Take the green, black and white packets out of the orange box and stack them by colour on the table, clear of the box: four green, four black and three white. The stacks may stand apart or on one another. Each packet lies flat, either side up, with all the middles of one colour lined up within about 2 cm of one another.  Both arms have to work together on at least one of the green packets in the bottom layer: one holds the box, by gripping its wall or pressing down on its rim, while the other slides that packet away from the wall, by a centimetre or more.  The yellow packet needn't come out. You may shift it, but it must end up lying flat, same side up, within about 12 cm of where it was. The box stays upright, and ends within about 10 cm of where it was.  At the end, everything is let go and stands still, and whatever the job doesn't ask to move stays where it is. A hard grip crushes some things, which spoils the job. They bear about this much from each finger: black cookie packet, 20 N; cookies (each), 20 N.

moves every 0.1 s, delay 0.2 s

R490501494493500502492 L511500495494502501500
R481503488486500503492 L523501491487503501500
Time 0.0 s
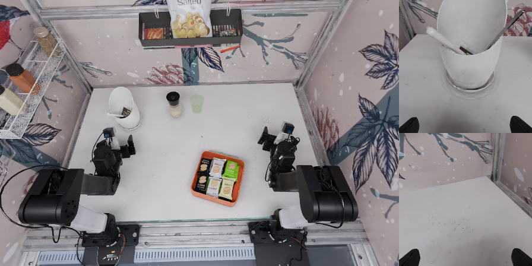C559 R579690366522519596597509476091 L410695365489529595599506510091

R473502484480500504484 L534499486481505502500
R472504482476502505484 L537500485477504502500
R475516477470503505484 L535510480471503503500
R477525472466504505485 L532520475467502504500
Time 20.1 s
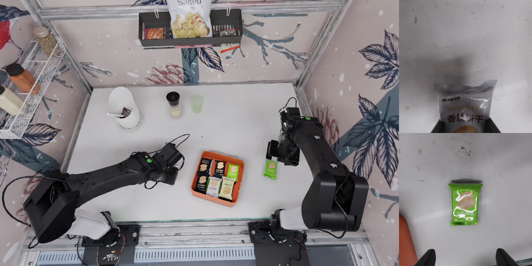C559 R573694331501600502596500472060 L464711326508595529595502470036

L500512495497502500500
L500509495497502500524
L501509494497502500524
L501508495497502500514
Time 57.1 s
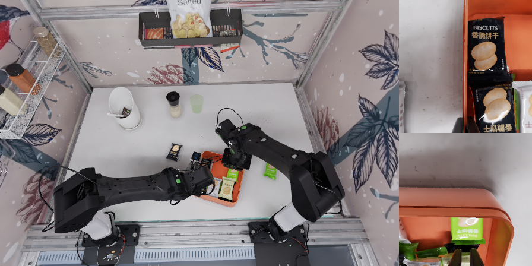C559 R531704329501600503596500472010 L490707320514587547595503468004

R499515500
R500514499
R500513498
R500511498499500500500
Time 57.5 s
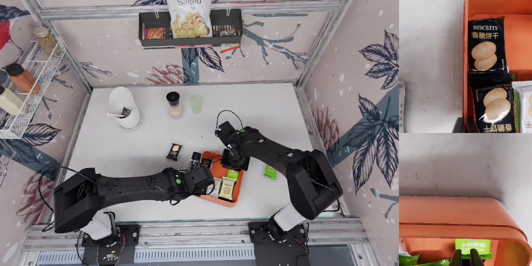C559 R531708330500600504596501472010 L490707320514587547595503468004

R501511497
R502512495
R503511493498500499500
R503509494
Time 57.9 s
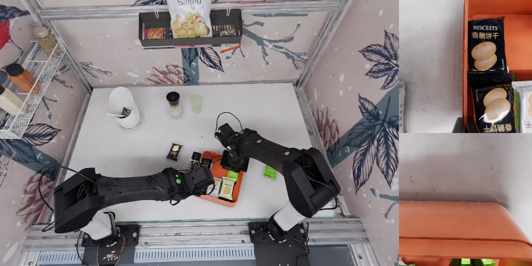C559 R531711330500600504596501472010 L490707320514587547595503468004

R502506495
R502505496
R502504496
R502504496
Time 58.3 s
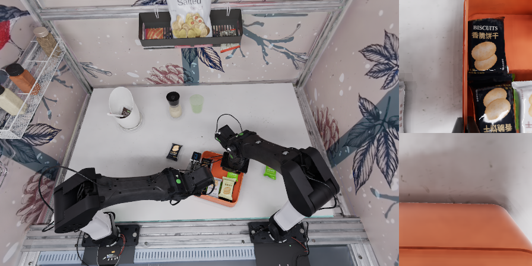C559 R531712329500600504596501472010 L490707320514587547595503468004

R502504496
R502504496
R502504496
R502503496
R502502496
R502501496
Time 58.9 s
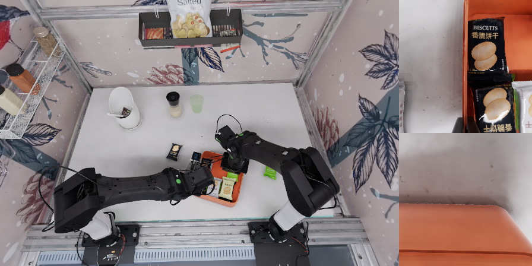C559 R531713329500600504596501472010 L490707320514587547595503468004

R502501496
R502501496
R502501496
R502501496
R502501496
R502501496
R497500495
R492500493
R487500492
R483500492
R479500491496500501500
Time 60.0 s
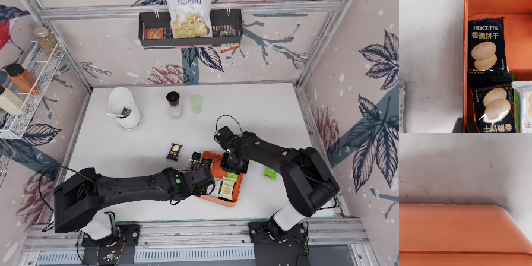C559 R531713329502600506596499472010 L490707320514587547595503468004

R476501492496500502500
R474501492497500503500
R473500493498501504500
R476499496498501505500
